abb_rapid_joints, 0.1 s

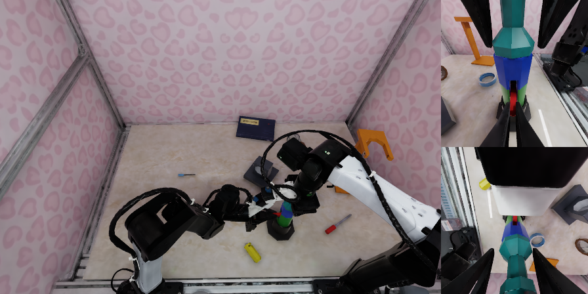R joints 37 88 86 -86 -2 -56, 210 -141 199, 0 5 -100, 100 5 1, 61. L joints -47 107 38 53 41 10, 213 -90 115, 1 -98 -21, -100 -1 1, 10. Camera -108 85 871, 63 -1 -78, -1 -100 0
T_ROB_R: MoveAbsJ [37.0,87.7,86.0,-86.1,-1.6,-56.1], vmax, fine, tool0;
T_ROB_R: g_MoveTo 60.6;
T_ROB_L: MoveAbsJ [-47.5,106.7,37.8,52.8,41.1,10.5], vmax, fine, tool0;
T_ROB_L: g_MoveTo 9.7;

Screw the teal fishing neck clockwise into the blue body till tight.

T_ROB_R: MoveAbsJ [36.6,89.2,87.6,-86.2,-3.9,-73.4], vmax, fine, tool0;
T_ROB_R: g_MoveTo 61.4;
T_ROB_L: g_MoveTo 0.0;
